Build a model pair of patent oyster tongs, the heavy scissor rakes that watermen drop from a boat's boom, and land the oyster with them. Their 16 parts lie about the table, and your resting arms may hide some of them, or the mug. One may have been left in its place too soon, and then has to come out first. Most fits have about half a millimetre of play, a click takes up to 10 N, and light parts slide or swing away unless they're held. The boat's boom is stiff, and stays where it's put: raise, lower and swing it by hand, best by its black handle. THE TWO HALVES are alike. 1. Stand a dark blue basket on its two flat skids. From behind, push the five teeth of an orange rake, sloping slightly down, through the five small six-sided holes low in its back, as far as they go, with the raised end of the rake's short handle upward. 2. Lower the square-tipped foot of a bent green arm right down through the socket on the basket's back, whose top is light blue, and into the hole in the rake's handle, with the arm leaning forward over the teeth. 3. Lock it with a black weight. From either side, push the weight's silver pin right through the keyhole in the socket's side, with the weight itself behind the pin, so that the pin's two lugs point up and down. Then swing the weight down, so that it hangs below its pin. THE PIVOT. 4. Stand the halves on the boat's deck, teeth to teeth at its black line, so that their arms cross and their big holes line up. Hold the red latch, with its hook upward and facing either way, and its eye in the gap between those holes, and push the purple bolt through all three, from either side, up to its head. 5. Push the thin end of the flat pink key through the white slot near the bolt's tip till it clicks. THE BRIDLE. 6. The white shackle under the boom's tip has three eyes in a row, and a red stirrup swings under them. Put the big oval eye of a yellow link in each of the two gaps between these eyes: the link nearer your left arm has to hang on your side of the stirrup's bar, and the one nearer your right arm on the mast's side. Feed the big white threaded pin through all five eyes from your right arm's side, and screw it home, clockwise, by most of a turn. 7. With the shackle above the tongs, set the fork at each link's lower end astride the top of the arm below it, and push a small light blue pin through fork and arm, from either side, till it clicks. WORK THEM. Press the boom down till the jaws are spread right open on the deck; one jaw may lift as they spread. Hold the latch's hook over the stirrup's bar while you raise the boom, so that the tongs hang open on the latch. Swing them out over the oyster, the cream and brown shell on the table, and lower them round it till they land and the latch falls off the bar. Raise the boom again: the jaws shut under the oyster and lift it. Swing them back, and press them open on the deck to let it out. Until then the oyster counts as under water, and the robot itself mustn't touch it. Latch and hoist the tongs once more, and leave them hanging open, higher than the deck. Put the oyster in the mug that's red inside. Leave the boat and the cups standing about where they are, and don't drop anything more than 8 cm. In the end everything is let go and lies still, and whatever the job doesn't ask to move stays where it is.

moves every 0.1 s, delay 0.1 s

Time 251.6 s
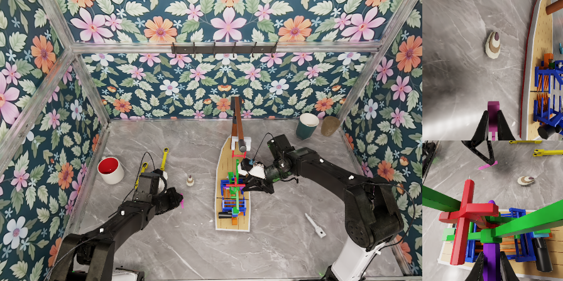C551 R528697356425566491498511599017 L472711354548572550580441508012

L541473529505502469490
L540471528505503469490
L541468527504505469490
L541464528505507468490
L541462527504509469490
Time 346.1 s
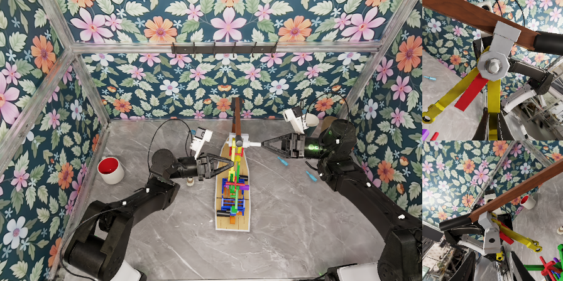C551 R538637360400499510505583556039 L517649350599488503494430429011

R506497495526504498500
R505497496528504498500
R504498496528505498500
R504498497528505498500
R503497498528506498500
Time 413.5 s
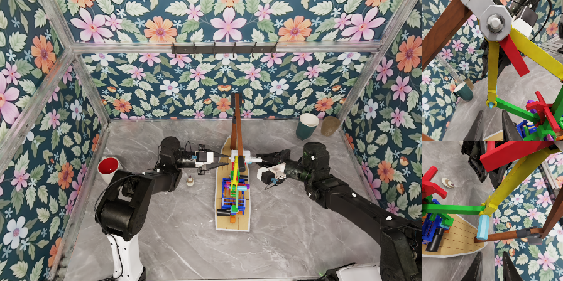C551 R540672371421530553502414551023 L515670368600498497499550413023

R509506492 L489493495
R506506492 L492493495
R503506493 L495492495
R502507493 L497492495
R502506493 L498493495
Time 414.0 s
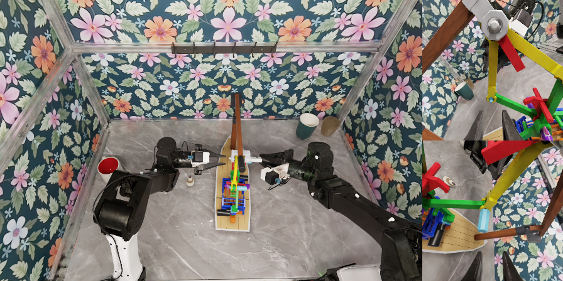C551 R542672371420530553501414551023 L513670368600498497499550414023

R502507494 L498493496
R502506494 L498493496
R502505495 L498493497
R501503497 L498496498
hold
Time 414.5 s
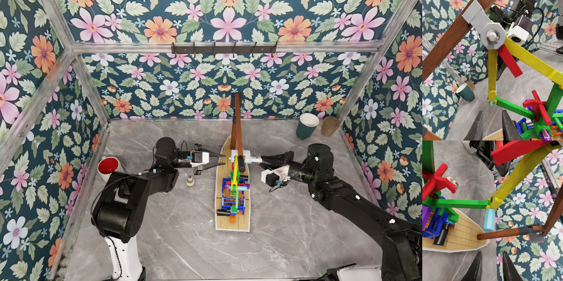C551 R542673369420531552500414552023 L512668367600498497499552415023

hold
hold
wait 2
R507484489502497503500
R514469478503493505500
R511454467504490507500
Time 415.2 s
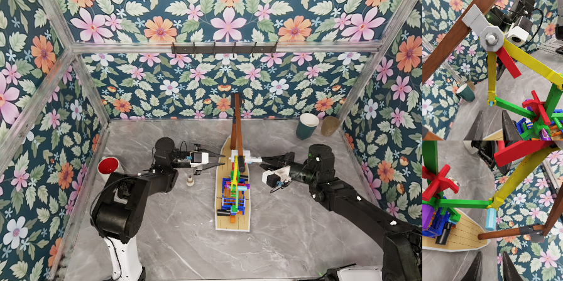C551 R544672368420530552501414551023 L512668366600498497499552415023

R503448460505487507500
R488451457503485507527
R480452459502485507527
R472455462501486507515
R465457462499487507500
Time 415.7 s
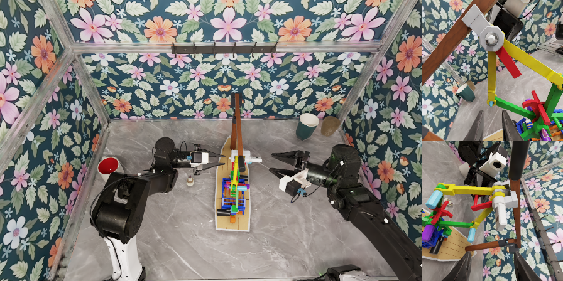C551 R544653353411518543502410543049 L512668366600498497499552415023

R460460465499489506500
R458461469499491506500
R472472484498497504500
R487483497498502502500
R498492506498505501500
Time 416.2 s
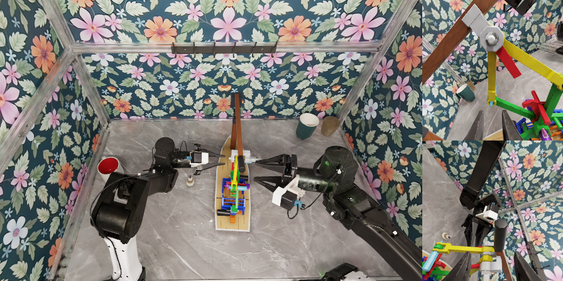C551 R530640338404512525500409541049 L512668366600498497499552415023

R500494507498504501500
R500493506499503501500
R500493505499503501500
R500493505
R499496503
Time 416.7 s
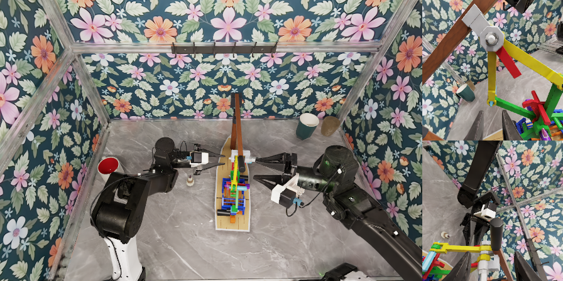C551 R530639339405512528501410543049 L512668366600498497499552415023

R499499502
R499501501
R498501500
R498501500
hold
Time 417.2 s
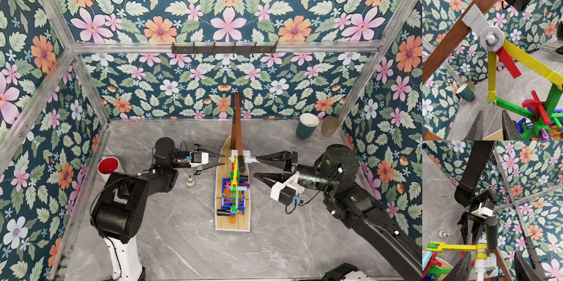C551 R530638340405512530502410543049 L512668366600498497499552415023

hold
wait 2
R491501502
R483502505
R481502507
R484499509
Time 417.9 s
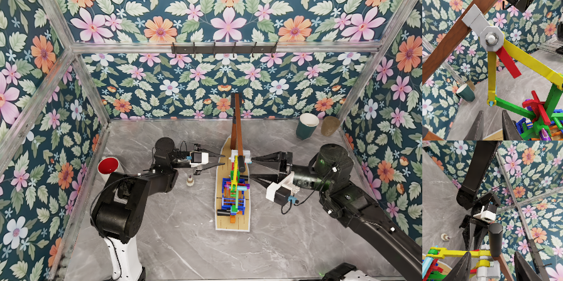C551 R526639340405513527500411545049 L512668366600498497499552415023

R488496509502502501500
R489493507503502502500
R491494506503501502500
R494495505503501502500
R495495505502501502500
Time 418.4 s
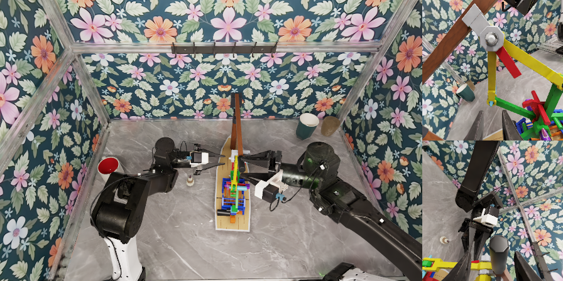C551 R521641342405514527500411545049 L512668366600498497499552415023

R494495505502501502500
R492495504502501502500
R492495504503501501500
R495495504503501501500
R498494504503501502500
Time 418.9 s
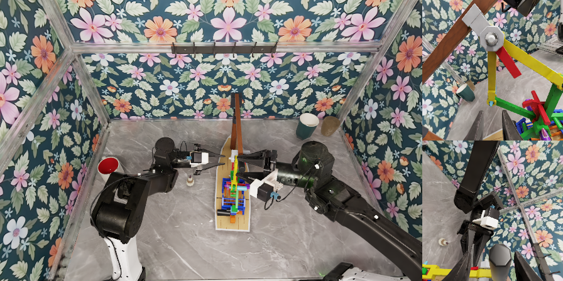C551 R518641343405514527500411546049 L512668366600498497499552415023

R500495503503501502500
R500496502
R500497502
R500497502
R500498501
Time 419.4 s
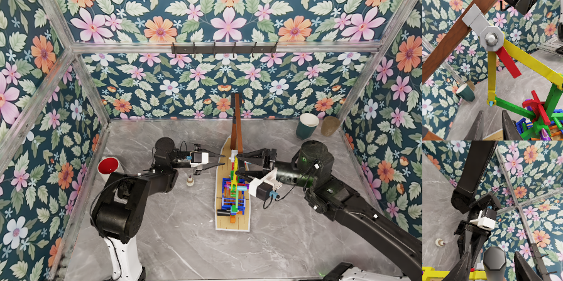C551 R518640343405513528501410544049 L512668366600498497499552415023

R501500501
hold
R500502500
R501503500
R501504500
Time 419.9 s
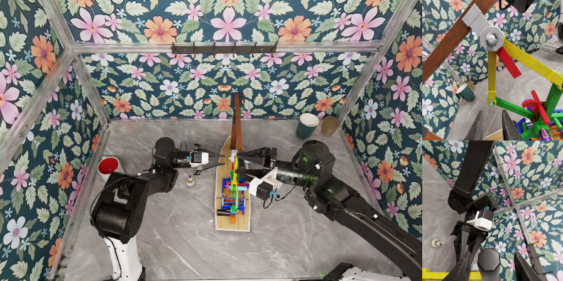C551 R518639344405511528502410543049 L512668366600498497499552415023

R501504500
R500504500499500499460
R500503500499500499460
R500502500499500499477
R500501500499500499492
R501501500499500499492
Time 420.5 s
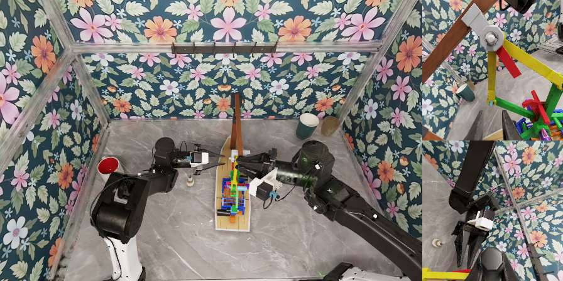C551 R518639344405511528502410543018 L512668366600498497499552415023

R501501500499500500492
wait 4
R499508498502500499490
R498514497505500499490
R498520496507501499490
R498523496509501499490
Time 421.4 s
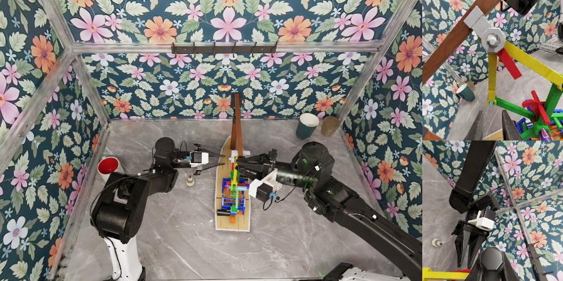C551 R518640343405511528502409541018 L512668366600498497499552415023

R498523497509501499490
R497524497509501499490
R497524497509501499490
R497524498509501499490
R498524498509501499490
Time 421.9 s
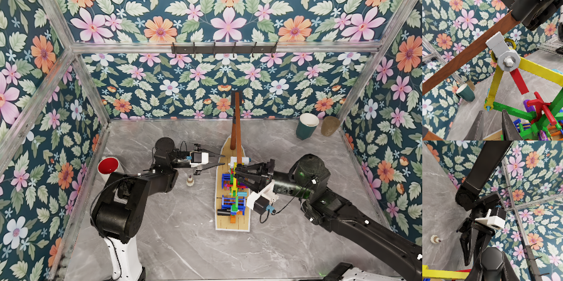C551 R517648341405508530502405531018 L512668366600498497499552415023

R498524499509501499490
R498524499509501499490
R498524499509501499490
R498525500509501499490
R498525500509501499490
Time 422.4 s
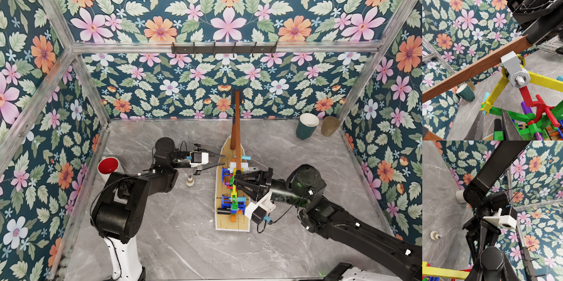C551 R517656340405506530501402522018 L512668366600498497499552415023

R498525501509501499490
R498524501509501499490
R499518502507501499490
R499514502505501499490
R499513502505501499490
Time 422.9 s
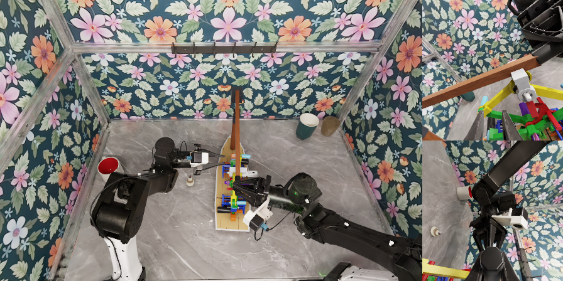C551 R517663340405503531501401512018 L512668366600498497499552415023

R499514502505501499490
R499514502505501499490
R499513502505501499490
R499513502505501499490
R499513502505501499490
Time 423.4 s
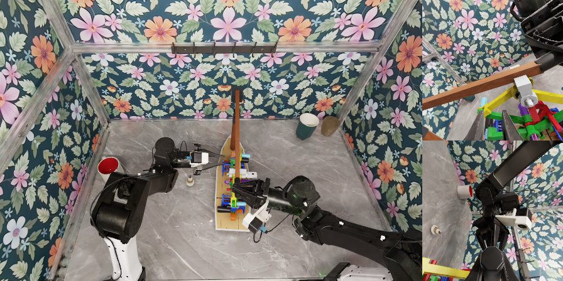C551 R517666340405502531501400508018 L512668366600498497499552415023

R499513502505501499490
R499510502504501499490
R499508502
R499506502
R499505502
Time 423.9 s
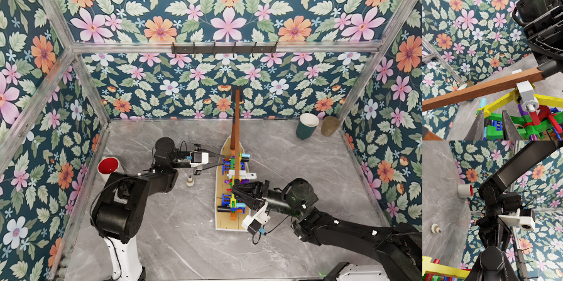C551 R517669340405501531501400505018 L512668366600498497499552415023

R499504502
R500505502
R500504501
R500504501
R500503501
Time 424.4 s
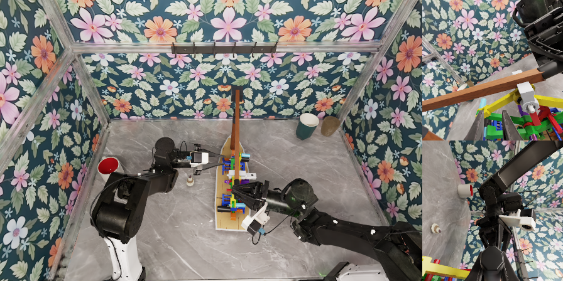C551 R517669340405501531501400504018 L512668366600498497499552415023

R500503501
R500502501
R500502501
R501502501
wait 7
L492512496499497502500
L483524492499495505500
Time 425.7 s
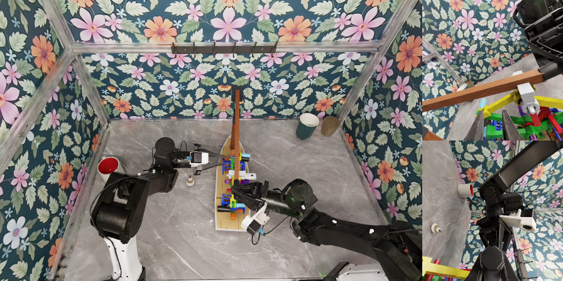C551 R516670340405501531501400504018 L512668366600498497499552415023

L480526490499494506500
L484523487502494508523
L490518485505495509523
L493521485504496509513
L495515490503497507500
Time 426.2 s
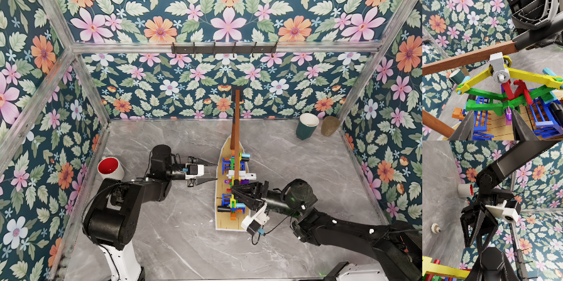C551 R516670340405501531501400504018 L506681362600507504500548412045

L499515492502498507500
L502511492503498506500
L504508491503499506500
L505505490503499505500
L506502491504500504500
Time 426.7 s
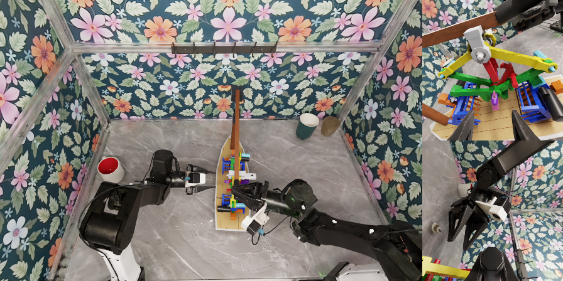C551 R517670340405501531500400504018 L505689359598516507499546411045

L505501491504500503500
L505500493504500503500
L505499493503500503500
L505498493503501503500
L504495494503501502500
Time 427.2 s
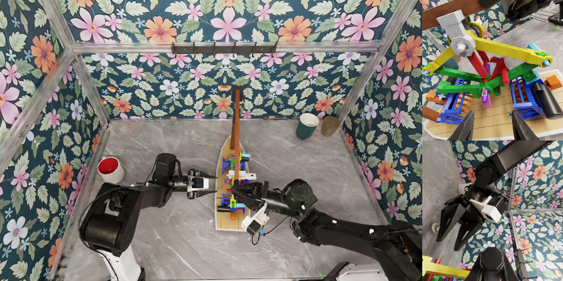C551 R517670340405501531500400503018 L506694357597521508497546411045

L503493495503501500500
L503491496504501500500
L503490496504501499500
L504489497504501499500
L504488497504501499500
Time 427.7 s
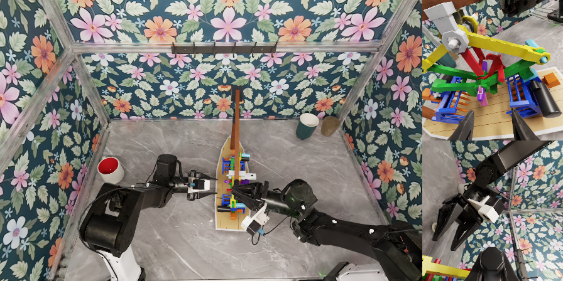C551 R517670340405501531500400503018 L506695357597523508497546411045

L503489498504501499500
L501493499
L500498500
hold
hold
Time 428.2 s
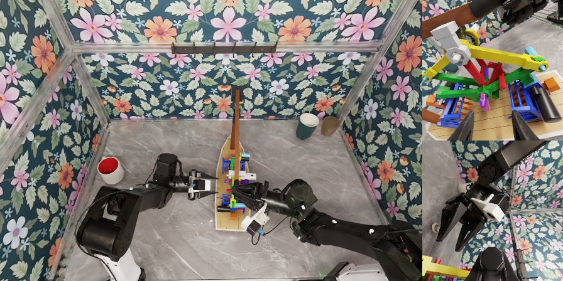C551 R517670340405501531500400503018 L507692356597522508496549413045

L508500500
L515500499
L520500499
L520501500
L516503503497498499500
L513504505497498499500
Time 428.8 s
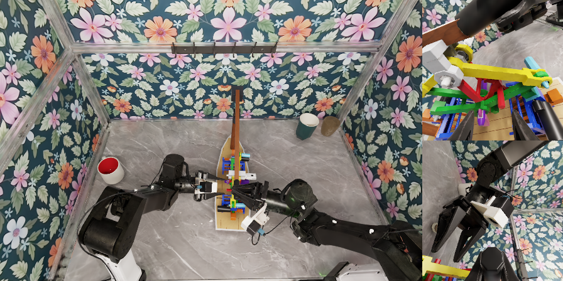C551 R517670340405501531500400503018 L513691354598521506494551414045

L508505507495498500500
L505503507494498501500
L503500510491499501500
L503497512489499501500
L502496513484499501500
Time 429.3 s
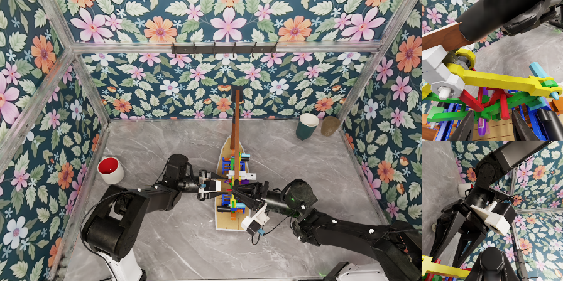C551 R517670340405501531500400503018 L515690355598521507496549413045

L501498512479500502500
L501499511474501502500
L500499511471501502500
L498502510472501502500
L497504508473501502500
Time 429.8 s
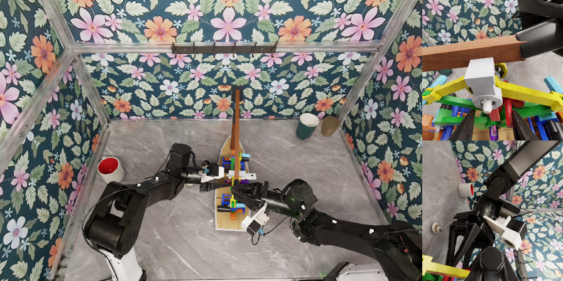C551 R517670340405501531500400503018 L517686360597523503495532405045

L498505507475501502500
L498505504481501501500
L498505503486501501500
L497505501490501500500
L498504502493501500500
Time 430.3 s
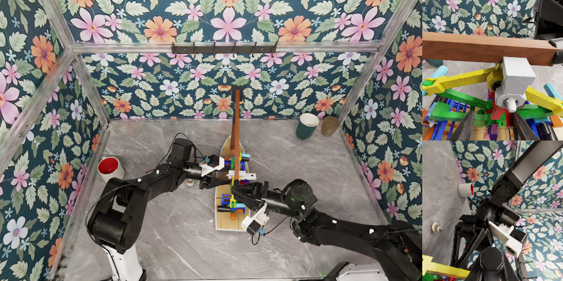C551 R517670340405501531500400503018 L517686361597525498495514401045

L498503503494501499500
L498503504495501499500
L498502503496500499500
L499501502
hold
